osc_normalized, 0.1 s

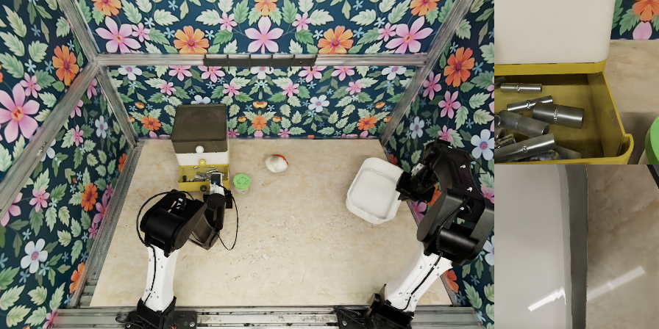R 352 -469 118, 11 4 -99, -57 -82 -9, 6. L 447 157 59, 97 -3 -23, -3 -100 2, 0. Camera -115 62 884, 63 -1 -78, -1 -100 0

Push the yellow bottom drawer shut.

[-0.003, -0.002, -0.054, 0.000, 0.000, 0.000, 1.00, 0.091, 0.004, 0.000, -0.009, -0.007, 0.003, 1.00]
